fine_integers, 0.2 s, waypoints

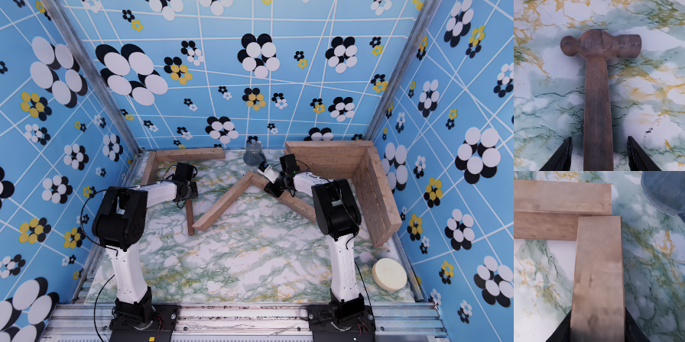R 492 -96 32, 39 50 -77, 80 -59 2, 35. L 467 261 24, 52 17 -84, 27 -96 -3, 51. Camera -118 -59 882, 64 1 -77, 1 -100 -1
49168,-9591,3190,-24176,-12274,-8785,3487,46736,26112,2423,-28942,-3858,-8471,5148

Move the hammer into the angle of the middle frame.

49167,-9591,3189,-24287,-12306,-8687,0,47809,26351,1887,-29017,-3745,-8757,5024
